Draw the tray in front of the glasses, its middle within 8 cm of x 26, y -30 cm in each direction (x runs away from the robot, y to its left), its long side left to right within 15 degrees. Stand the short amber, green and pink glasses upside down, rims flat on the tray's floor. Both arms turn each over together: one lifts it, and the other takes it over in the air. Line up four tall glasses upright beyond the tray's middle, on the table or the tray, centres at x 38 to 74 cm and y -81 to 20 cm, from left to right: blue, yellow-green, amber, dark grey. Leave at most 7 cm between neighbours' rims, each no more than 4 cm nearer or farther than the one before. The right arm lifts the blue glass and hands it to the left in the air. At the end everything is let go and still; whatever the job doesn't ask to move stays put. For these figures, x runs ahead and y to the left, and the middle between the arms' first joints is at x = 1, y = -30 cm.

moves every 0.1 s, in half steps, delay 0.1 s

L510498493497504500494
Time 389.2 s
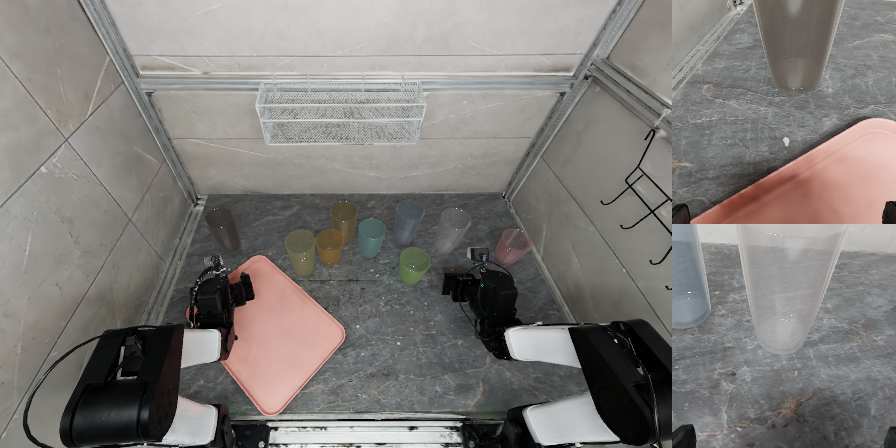C550 R587677357506541591600493497093 L423681353473548584596504529093

L519498482493508502494
L540494463486518503491
L561490450480528503494
L551494457482524505500
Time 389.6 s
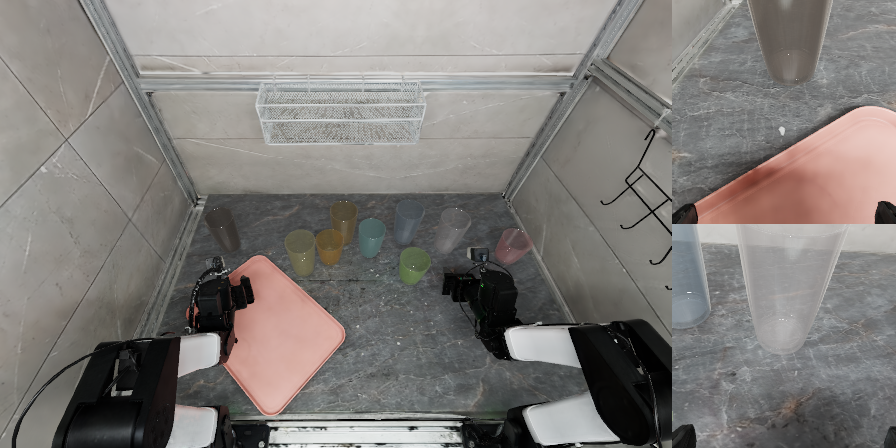C550 R587677357506541591600493497093 L425680350476550583597505525084

L555508450475526504460
L557520439468528505460
L555518442470526505476
L557510439470528505500
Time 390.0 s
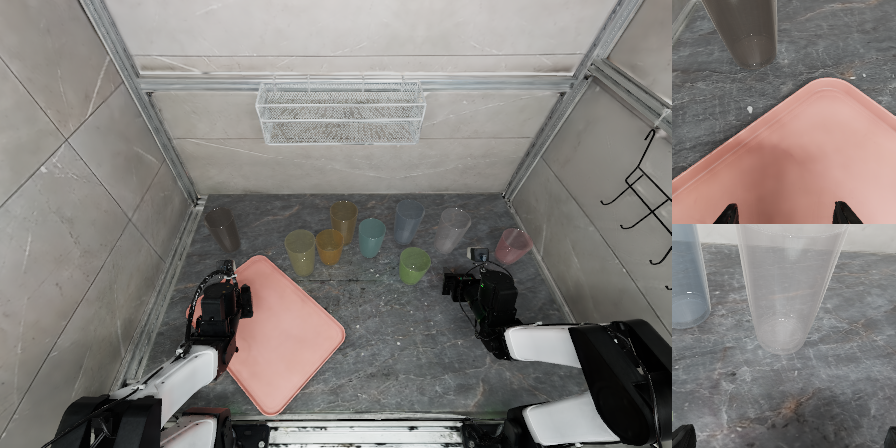C550 R587677357506541591600493497093 L434678344486556582599508512044

L560514436466530507500
L553510443470526505500
L556498446473528505500
L558492444475528506500
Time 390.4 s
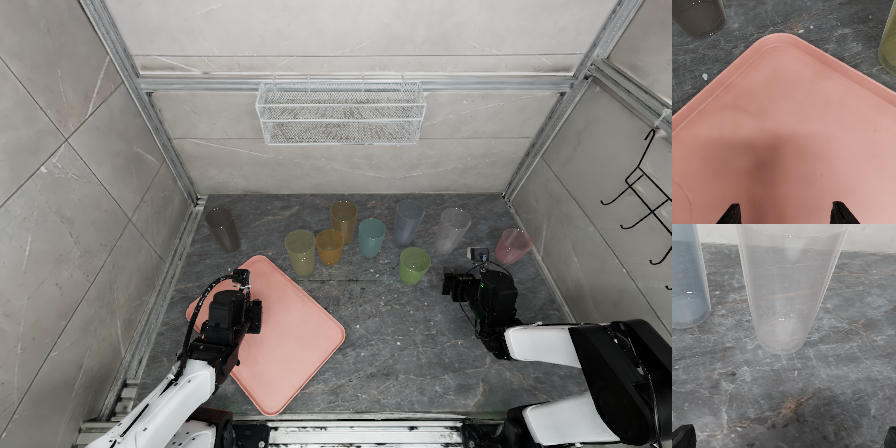C550 R587677357506541591600493497093 L443679335496566575599510496042

L551490452478526506500
L552486447476526505500
L553488443473526508500
L549488450478522506500
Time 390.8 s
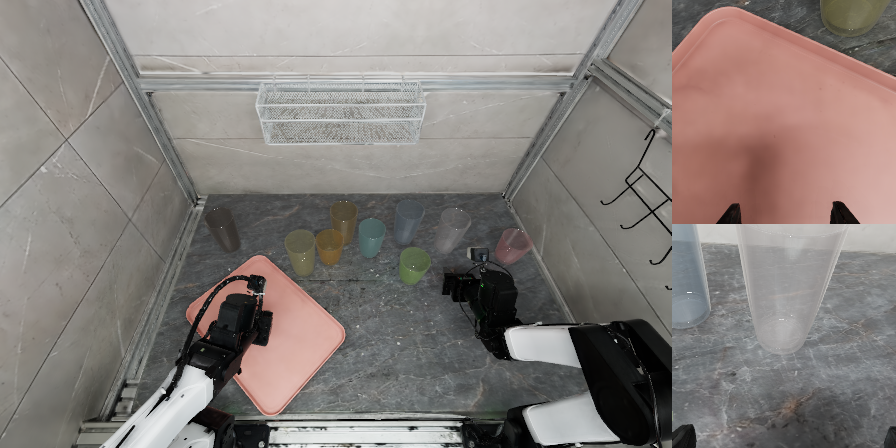C550 R587677357506541591600493497093 L452679327505574567597512480042

L548486446476522505500
L546488442475520506500
L541484451479518505500
L545484449479518505500
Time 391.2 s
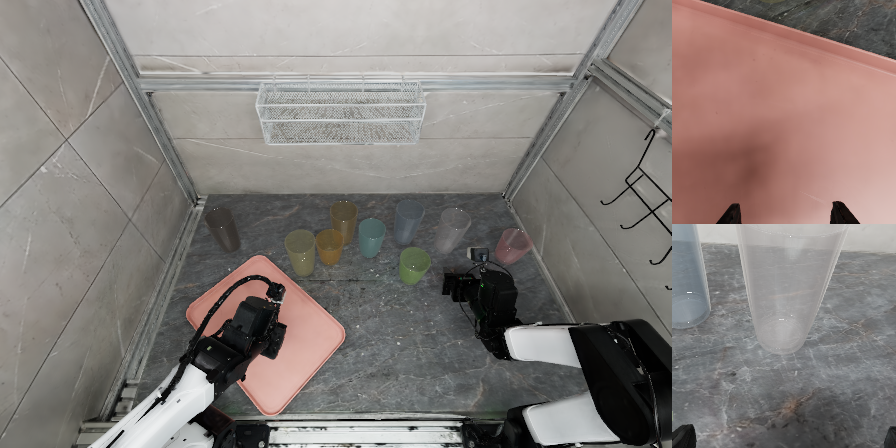C550 R587677357506541591600493497093 L462678319513581556592511463042

L545488443475518506500
L542488449478518506500
L545486446478520506500
L544486445476518505500
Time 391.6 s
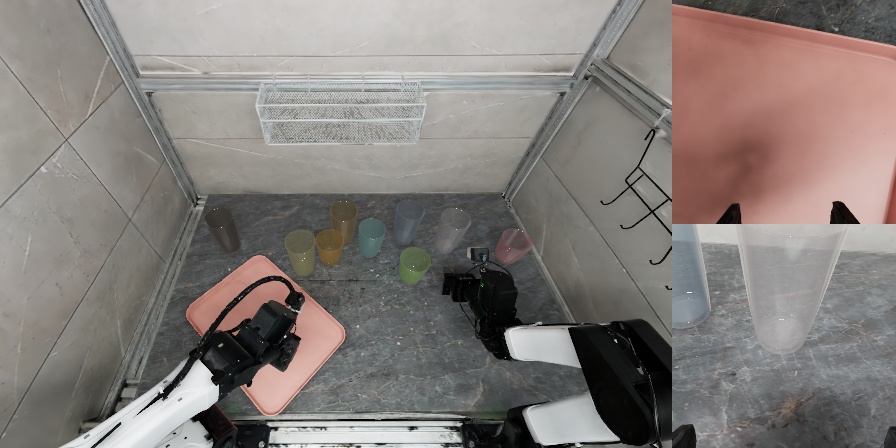C550 R587677357506541591600493497093 L470676311518587546586509450042

L545488446476518505500
L539488452479516505500
L531488458482512505500
L527488462483512503500
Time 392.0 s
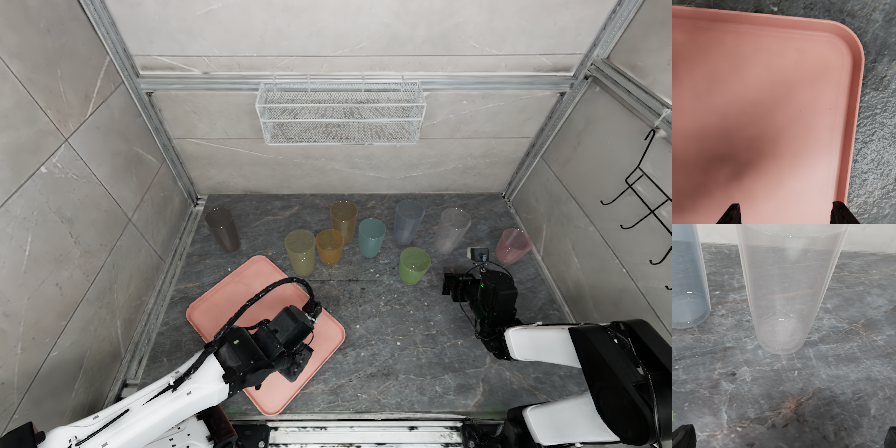C550 R587677357506541591600493497093 L478676304520591535580506440042

L523488470484508502500
L518488475487506502500
L513490480490506502500
L512490481490506502500
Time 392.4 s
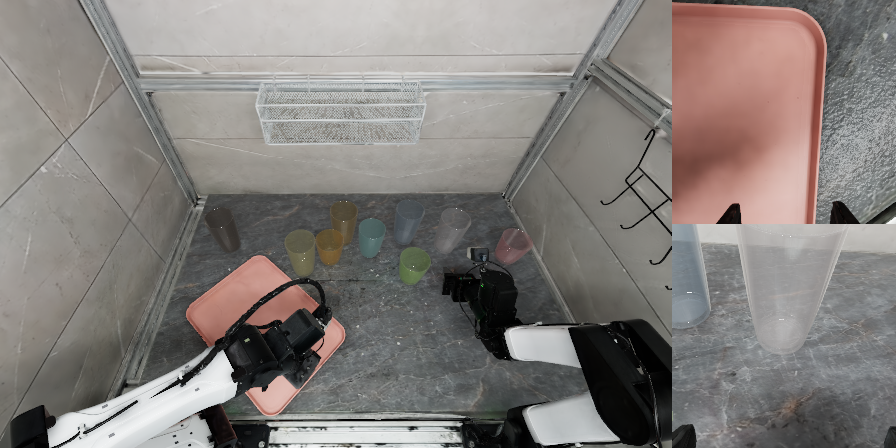C550 R587677357506541591600493497093 L482675300521594529576503435042

L512490481490504502500
L515488481492506503500
L515488481493506502500
L511488486493504502500
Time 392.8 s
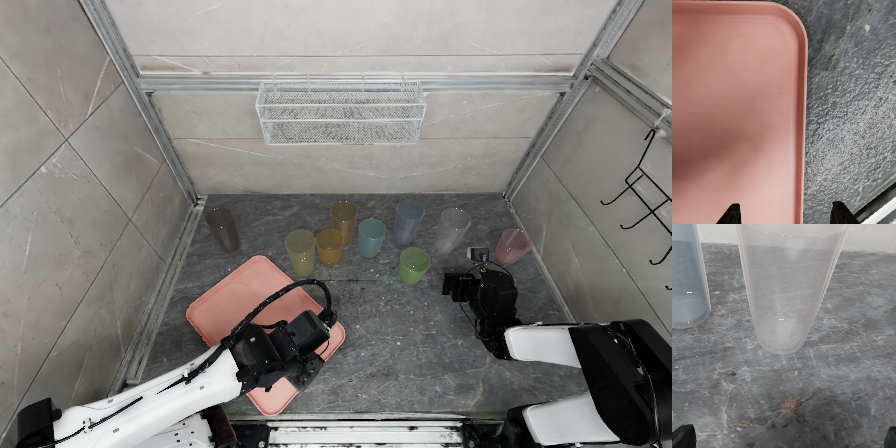C550 R587677357506541591600493497093 L484675298521594525574502432042

L504490490
L501490493
L501490493
L503490494
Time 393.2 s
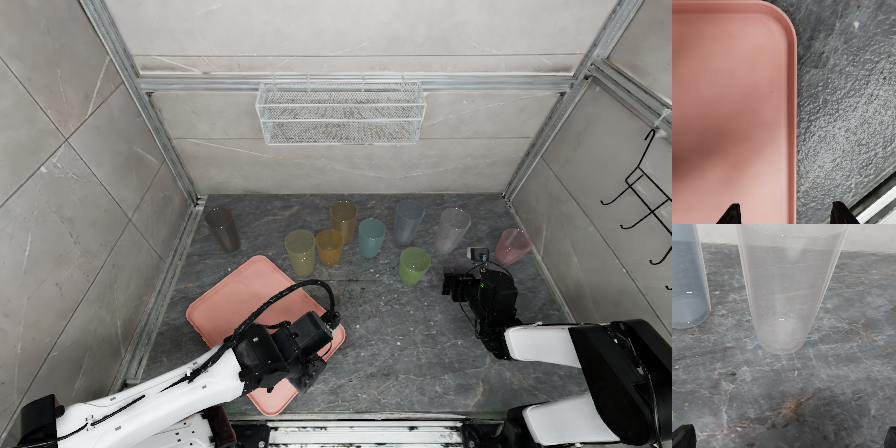C550 R587677357506541591600493497093 L485675297521595524573501431042

L501490496
L501492496
L498498496
hold
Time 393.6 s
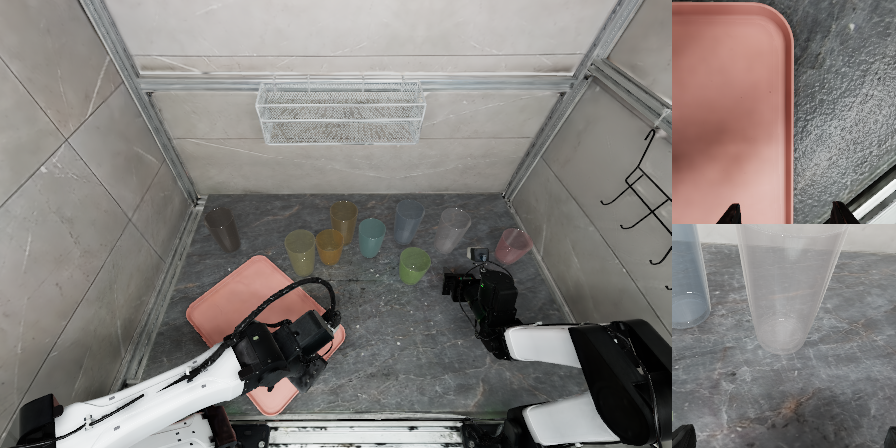C550 R587677357506541591600493497093 L485674297521595523573500432042

hold
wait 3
L501512501
L503524500
L504552498
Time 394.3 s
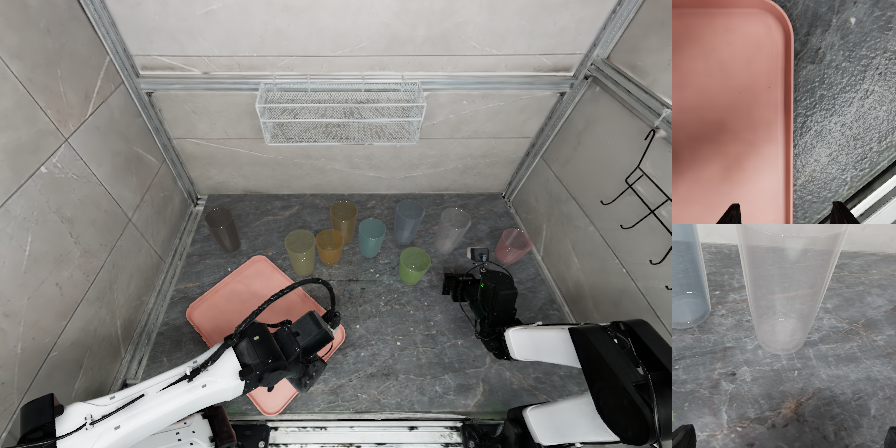C550 R587677357506541591600493497093 L485674296520595522573500432042

L504574496
L501572496
L507560501
L510548507505500494500
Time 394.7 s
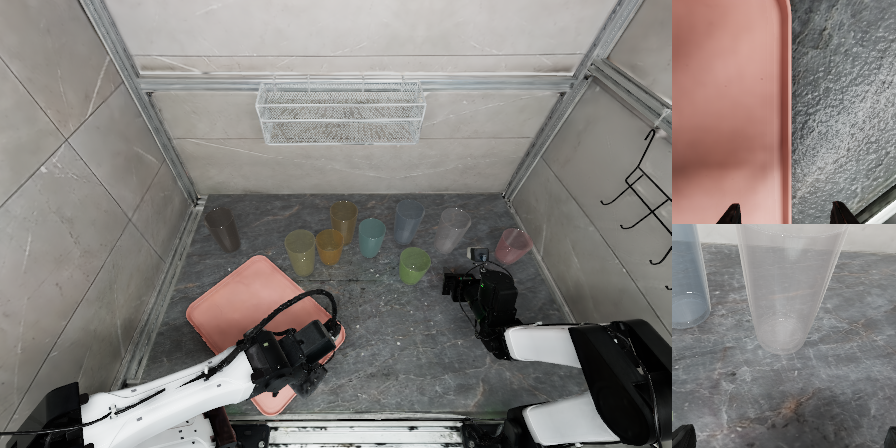C550 R587677357506541591600493497093 L484683295518596520573501431042

L507548504505500494500
L503542503
L503536503
L502530504
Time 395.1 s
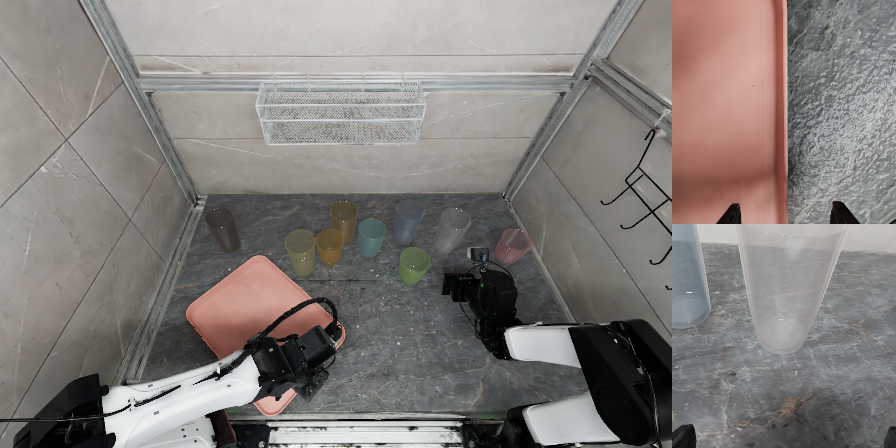C550 R587677357506541591600493497093 L486688295520596521573500431042

L499530501
L497530500
L496526499
L494526500
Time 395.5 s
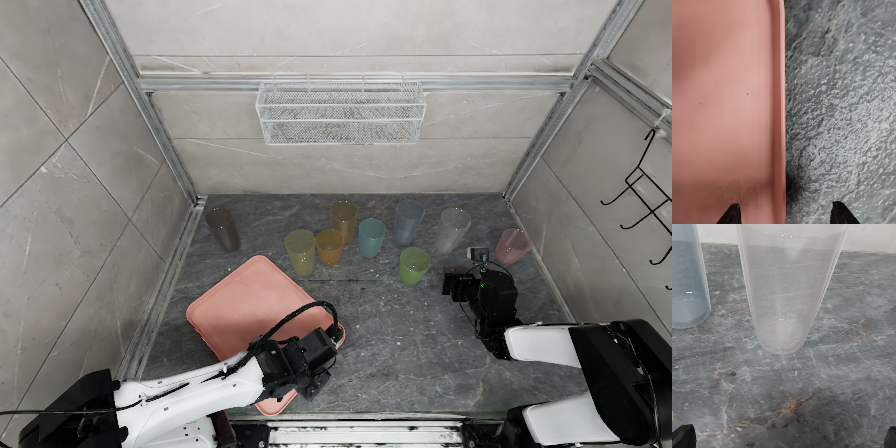C550 R587677357506541591600493497093 L486691296521595522573500431042

L494526500
L493524499
L491518497
L491514497501498501460
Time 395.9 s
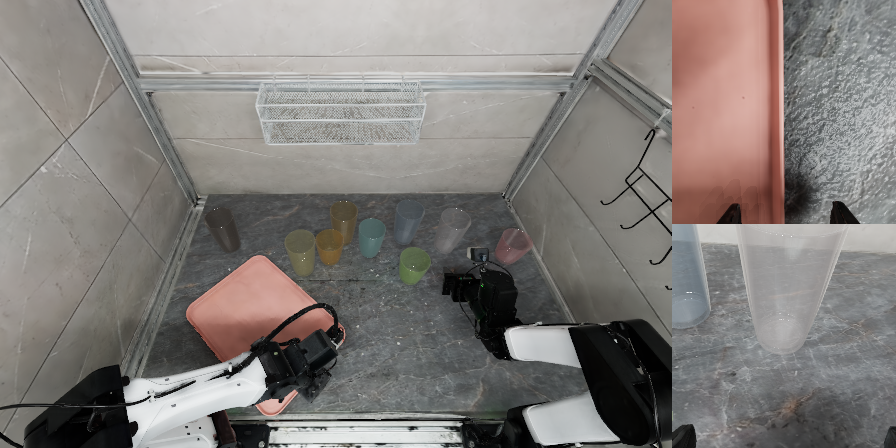C550 R587677357506541591600493497093 L487693296521595522573500431042

L491514497501498501460
L490514499500498503481
L490514499
L490512499
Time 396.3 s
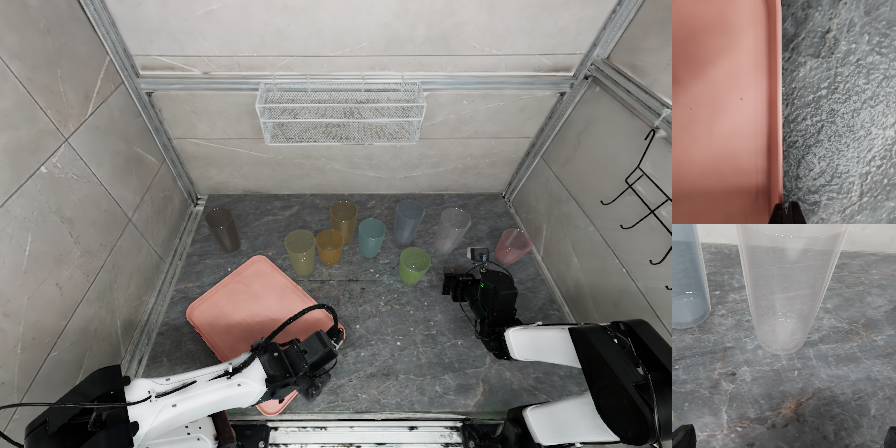C550 R587677357506541591600493497093 L487693296522595522573499431000

L492508500
L490508499
L490508499
L490508499
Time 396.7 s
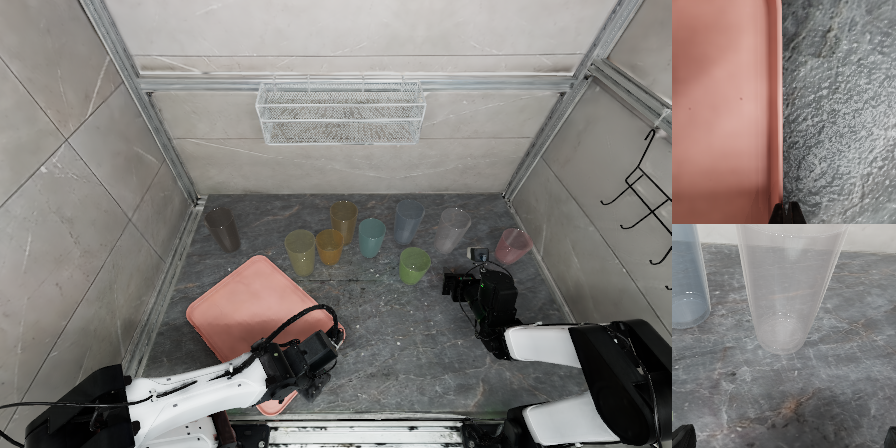C550 R587677357506541591600493497093 L487694296522595522573499431000

L490508499
L490508499
L490508499
L490508499
L490508499
L490508499
L490508499
L491508497
L491508497
L490508499
L490502499500500503540
L490496499500500503540
L489496498500500503527
L494492500
L494498500
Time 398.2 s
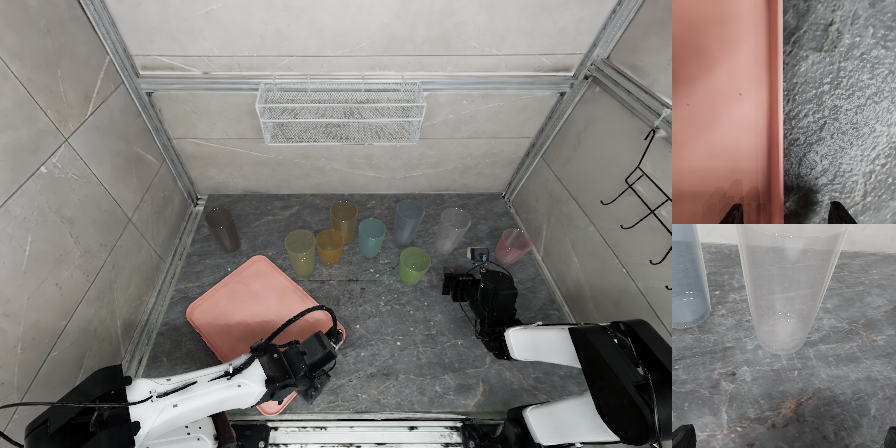C550 R587677357506541591600493497093 L486694295522595522573499431040

L494504500
L493506502
L497508503
L500508506
L503506506
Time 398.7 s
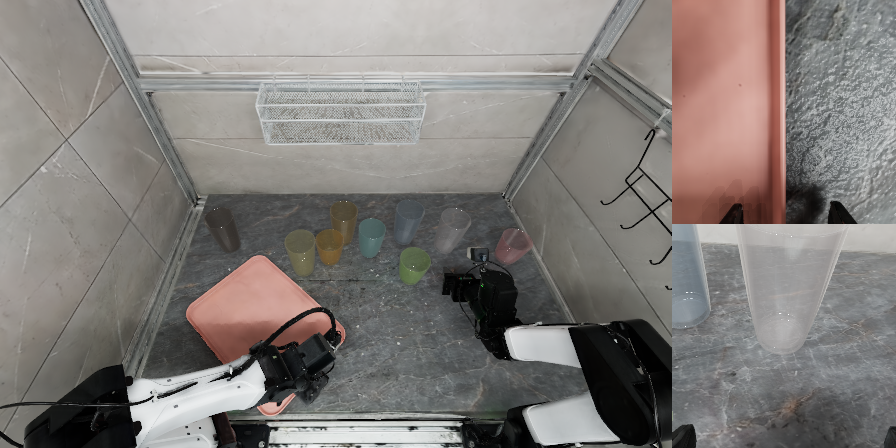C550 R587677357506541591600493497093 L485696295521595522573500431040

L502502507
L503498506503500500461
L502496507501500501461
L500498506501500501482
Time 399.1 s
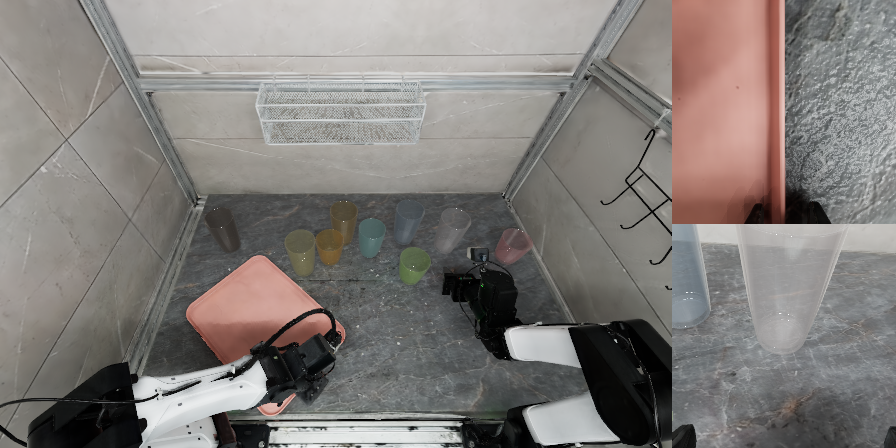C550 R587677357506541591600493497093 L486696295521595522573500432013

hold
L503498500499502499495
L503498500499502499495
L504498498
L503498500
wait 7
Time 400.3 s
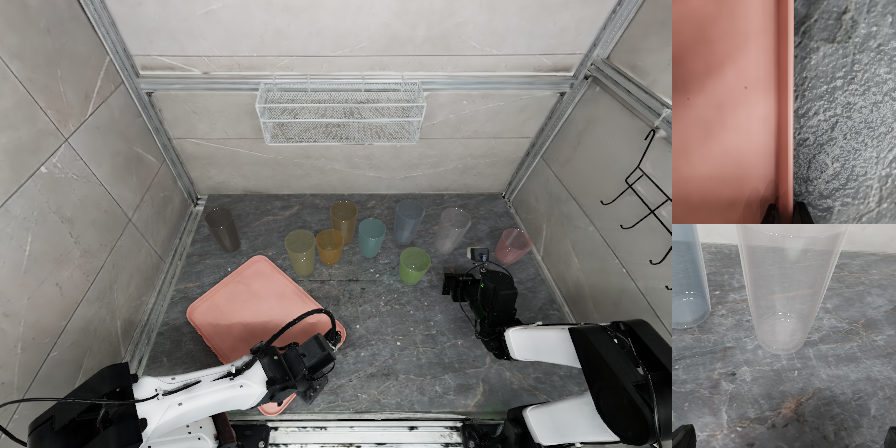C550 R587677357506541591600493497093 L485696295520595523573501432006

L504498498
L504498498
L504498498
hold
R514502502 L509494503499496499495
R527504503501504501500 L514488508499490499495
R554508507501506501500 L527484515499482499495
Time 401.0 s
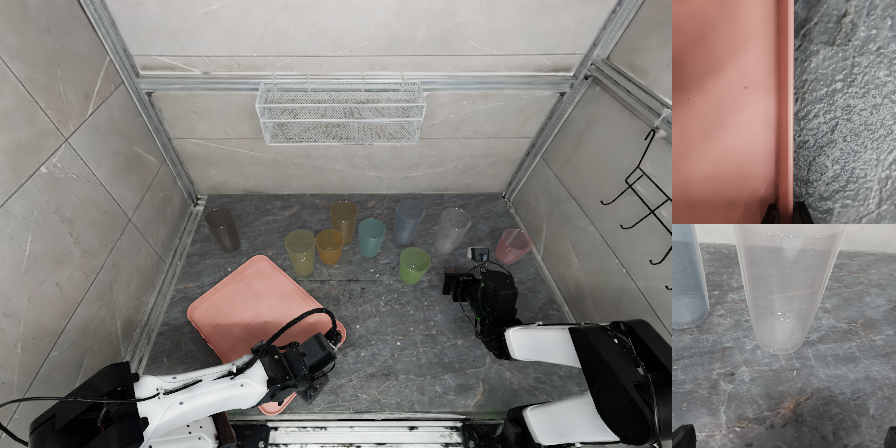C550 R588677357507541591600493496093 L486696296520595523573501432006

R571512509503508503500 L536482517500474500495
R561508508503504503500 L532484516500474500495
R558502511506502503500 L532490513501472501495
R560498515507500501500 L532496513501470501495
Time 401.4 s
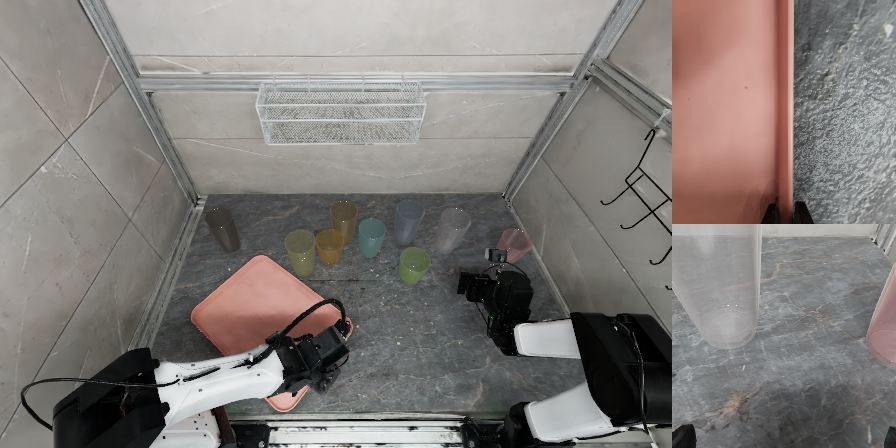C550 R600680357513543589599495488093 L492694299520595523578499437006

R560498518507500501500 L532498513503468503495
R569496520509502503500 L536498514503468503495
R566492523510500501500 L540498513501466501495
R563492523510500501500 L536498512501468501495
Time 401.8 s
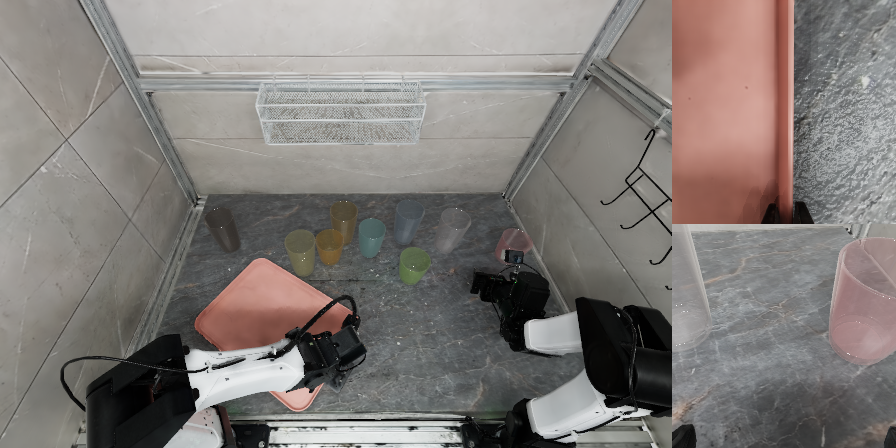C550 R612682358517544588598497483093 L499694301517595525583500445006

R564494522510500501500 L541498509501468501496
R567494522510500501500 L547498506501470501496
R559494519508500500500 L540496504501472501496
R546492518507498498500 L547496503501472501496
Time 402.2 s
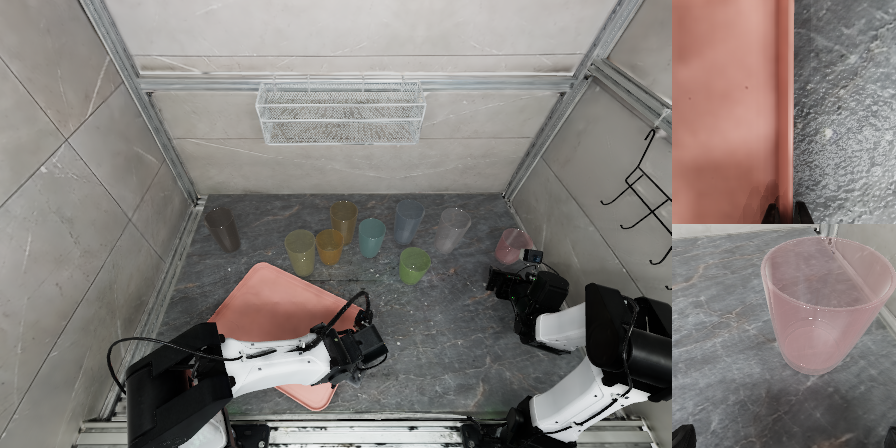C550 R624684360521543588597500477093 L508694303514595527588501453006

R532492516507496498500 L554496504501472501496
R517492514507494498500 L568496506501470501496
R510494510506496497500 L574496506503470500496
R500492508506494497500 L575496505501470499496
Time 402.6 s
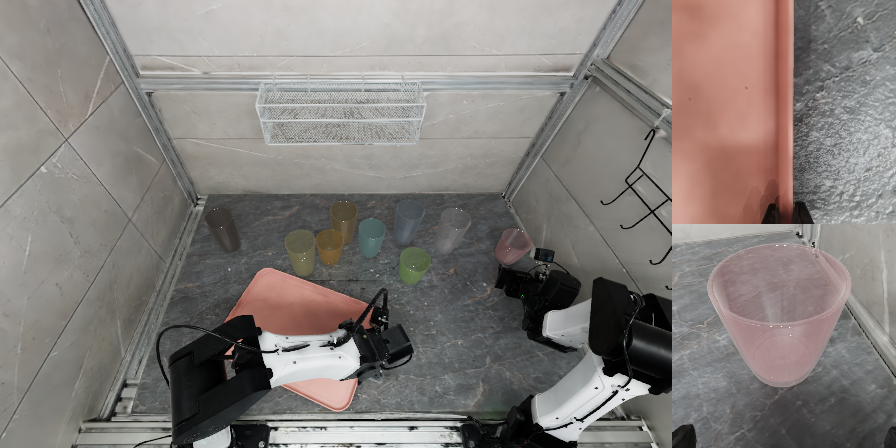C550 R630684361522542588597501476093 L519694304511595528592501462006

R499490510506494497500 L575494505501470499496
R497492509506496497500 L579494506501468499496
R500492508504496496500 L581494507503468500496
R502492507 L554494501503474500496
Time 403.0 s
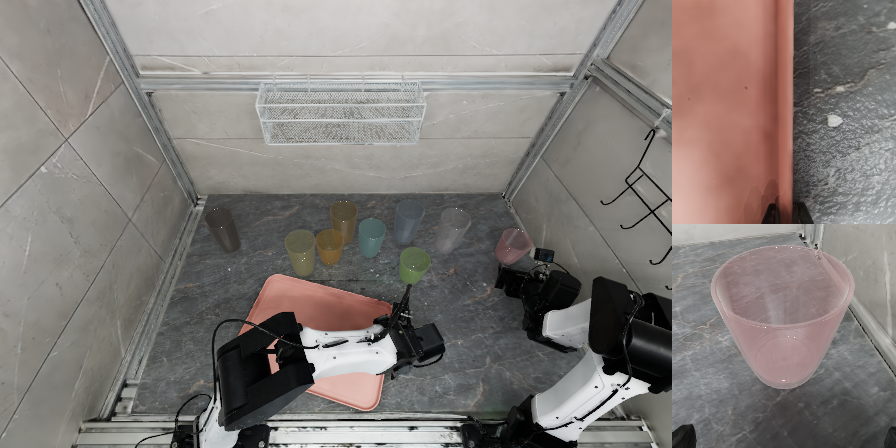C550 R630684361521541589597501477093 L532694306507596528596501471006

R500492506 L552496503503474500496
R500496503 L553494505503472500496
L553494508504472498496
L546498507504474498496
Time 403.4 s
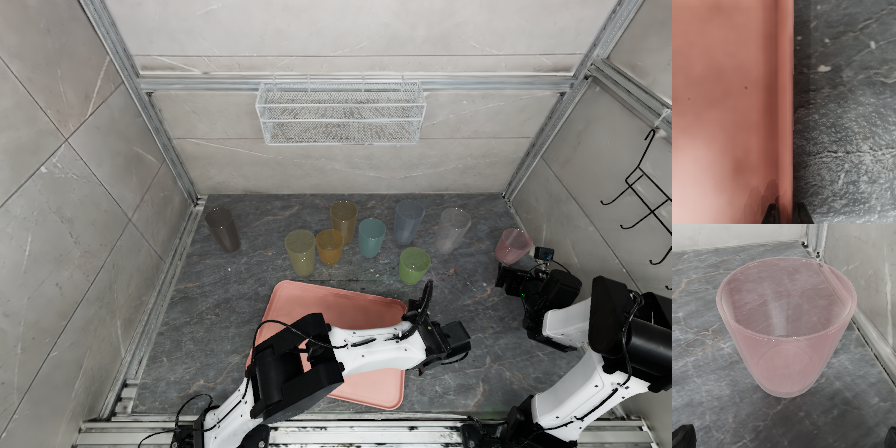C550 R630683362520539590598500478093 L545694308504596529598501481006

L537498504504474498496
L537496504504474498496
L533496503504476498496
L527496501504478498496
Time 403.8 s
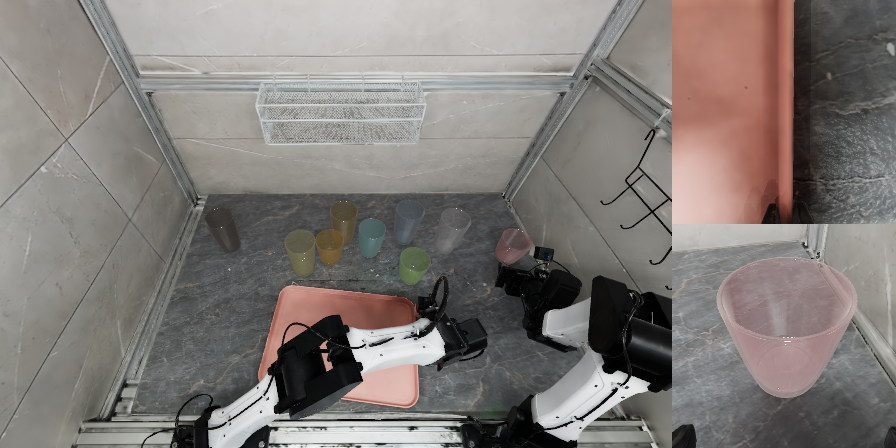C550 R630683362520539590598500478093 L550695310502596529599502487006

L518496498504482498496
L516496498504484498496
L514496500504484498496
L517498499506484497496
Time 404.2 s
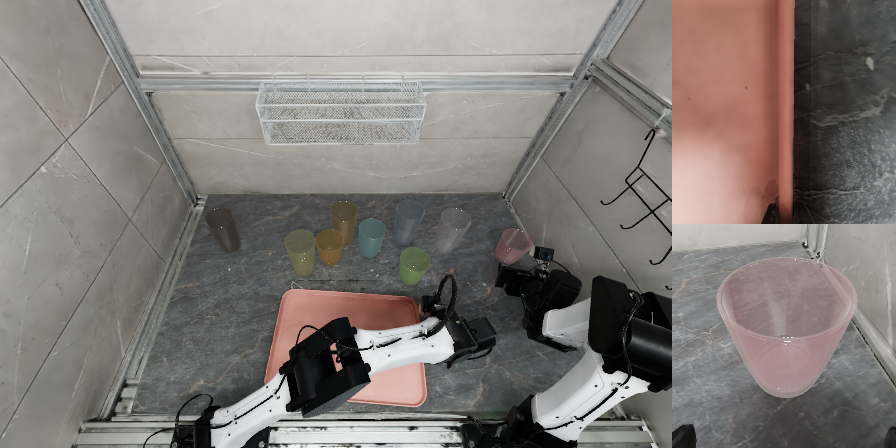C550 R630683362520539590598500478093 L553695310500596529600502492006

L517498499506484497496
L516498498506484497496
L513496498504486496496
L508496497504486496496
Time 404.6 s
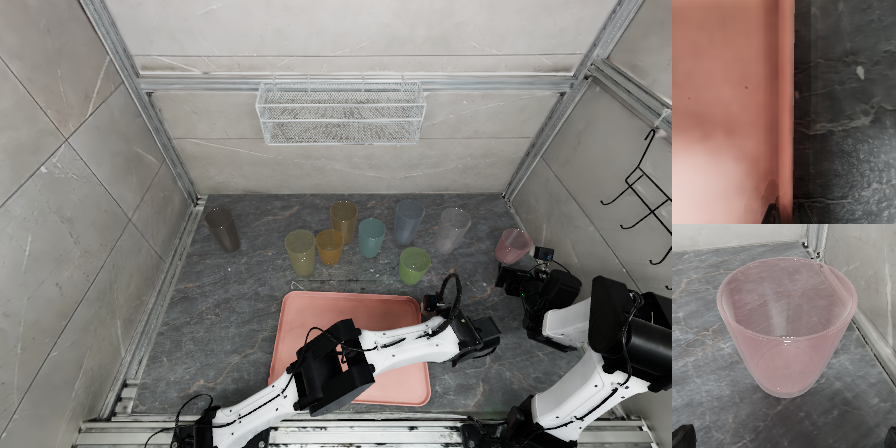C550 R630683362520539590598500478093 L555696311499596529600503494006

L507494496504488496496
L507494496504488496496
L507496496504488496496
L506496497504490496496
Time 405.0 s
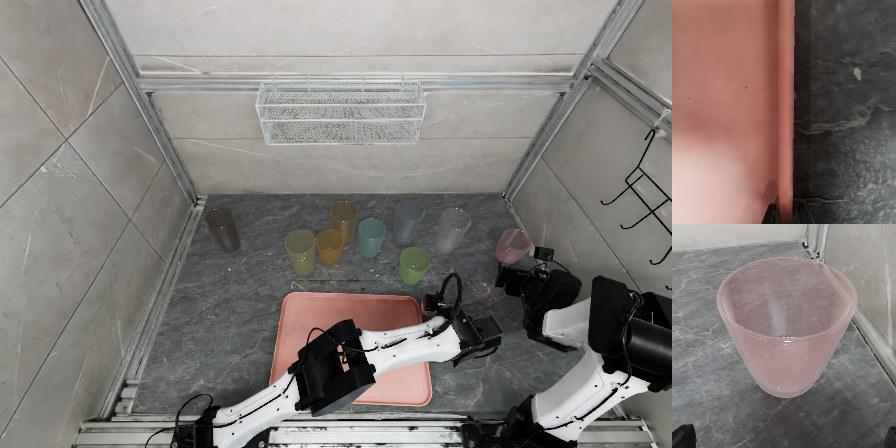C550 R630683362520539590598500478093 L555695311499596529600503495006

L506498500506492497496
L504498504506494497496
L503498508504494498496
L503498508504496498496
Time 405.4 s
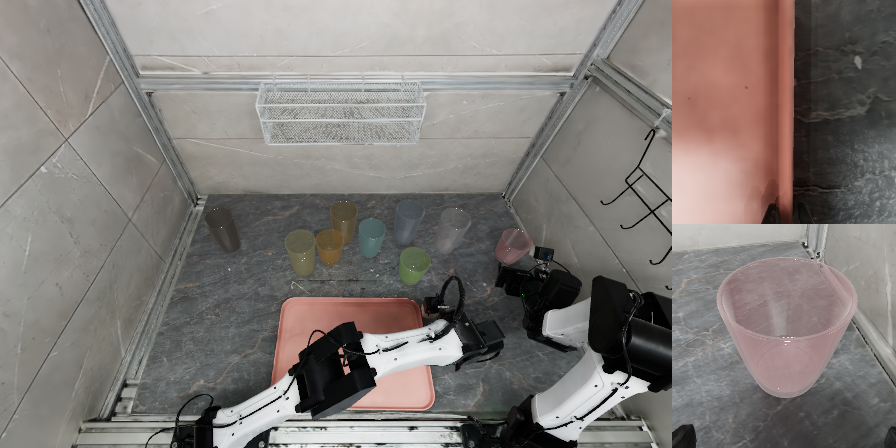C550 R630683362520539590598500478093 L555695309498596529600502498006

L503498508
L503498508
L503496508
L503498508
R505508524 L504498507503500497536
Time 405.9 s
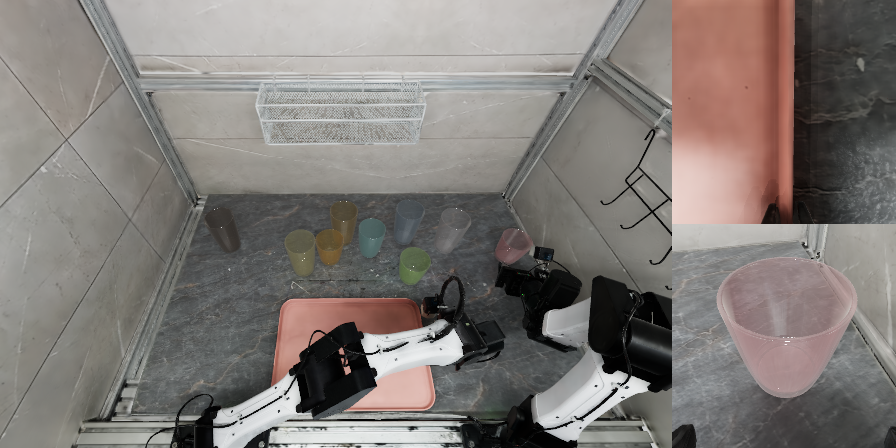C550 R630683362520539590598500478093 L555695309498596529600503499006

R510516548 L503498506503500497536
R515518575 L497498503501504501525
R518514589 L483502498499508510500
R506506563 L477502495498508511500
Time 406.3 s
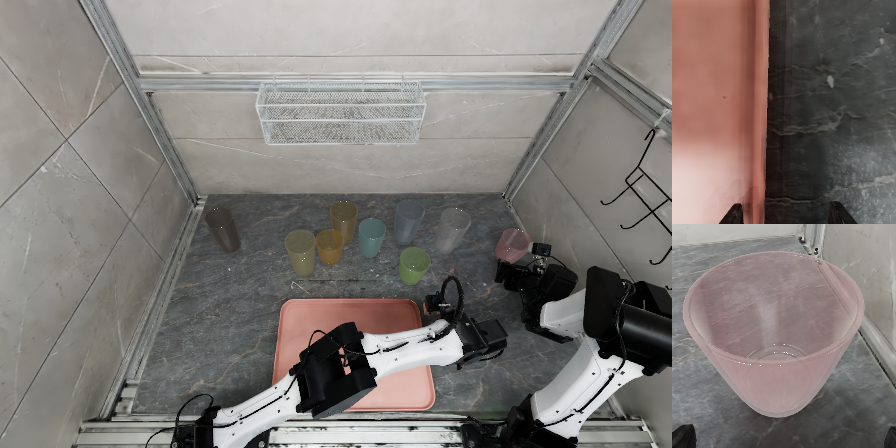C550 R633686369521540589597499478093 L559695311503595532600496503040

R505506554 L479488494498508511500
R503510547 L480474492496506510500
R504510551 L476448497500508506505
R501508545 L477424504506510500505
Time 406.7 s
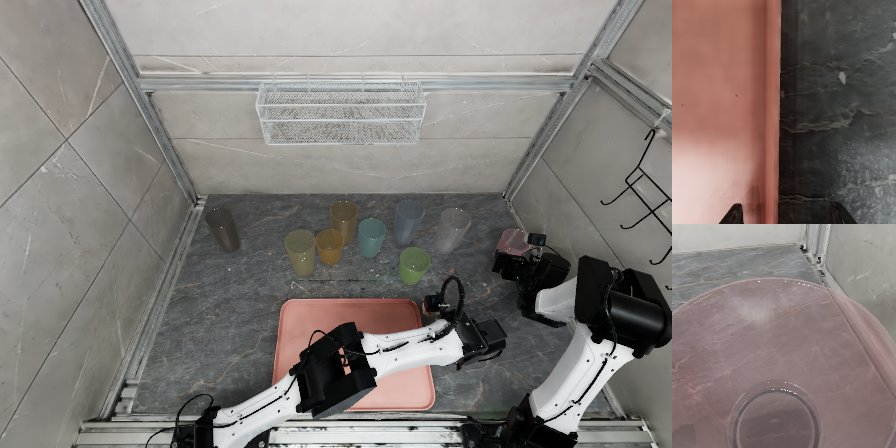C550 R635688378521539590598499478093 L557694311500595532600499501041

R497504527 L465414511517518491508
R495500514 L451408517525524485506
R492500509 L447416524532530478508
R492498509 L462424535539534470505
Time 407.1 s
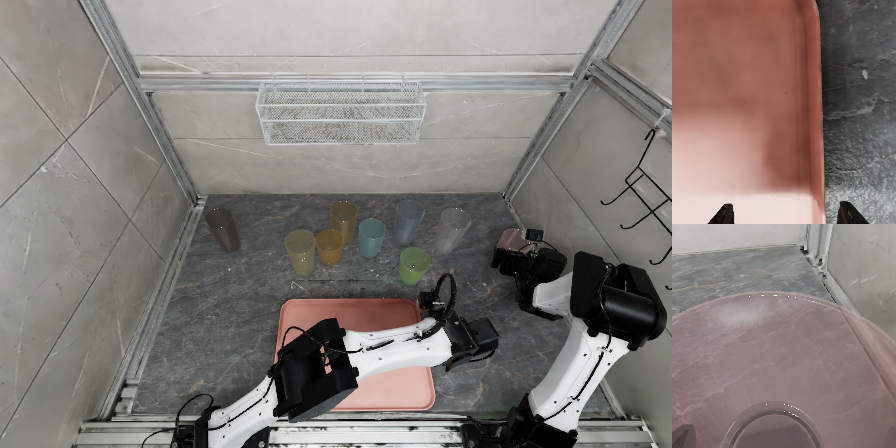C550 R636689381521539589598499478093 L549686310503593536600500493050

R492498509 L470432543543536466508
R492498509 L473436549544536465506
R493498507500500503460 L478430550546538463508
R496498504500500503460 L480424550545538460505
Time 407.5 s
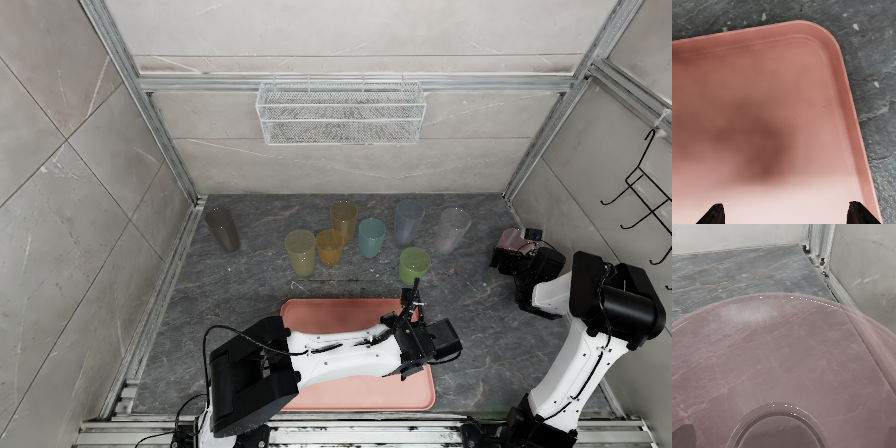C550 R635689382520540590598499478085 L537680313519585549597493476059

R501500501500500503460 L479420549545538460508
R501500501500500500460 L482418546548538460505
R500484497500500500460 L483416542548540460528
R500468494 L484416537545544460526
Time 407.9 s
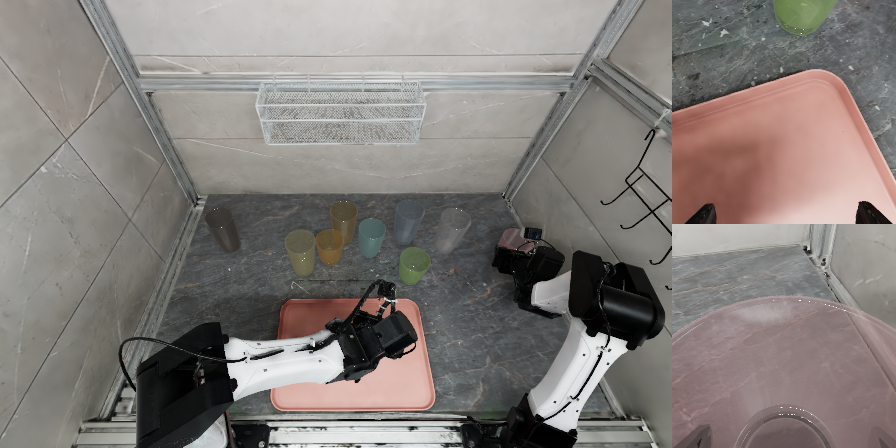C550 R635689382520540589597500478076 L527674319536572559591487460072

R483444486499498507490 L485414533545544460515
R468422478499496513490 L487412529545544460500
R467420480503496511490 L503422517537540466500
R447426478505492518490 L507422512536538468500
